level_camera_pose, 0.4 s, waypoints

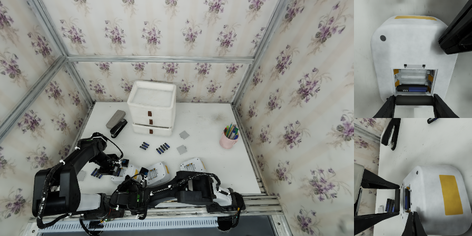R -230 817 270, -44 47 77, 63 77 -11, 0. L -299 826 311, 30 95 -5, -8 -3 -100, 44. Camera 882, 3 77 64, 100 -3 0
R443704318456547577563577489000 L425707328530595495492497400044

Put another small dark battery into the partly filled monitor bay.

L427706328534594496489500401034
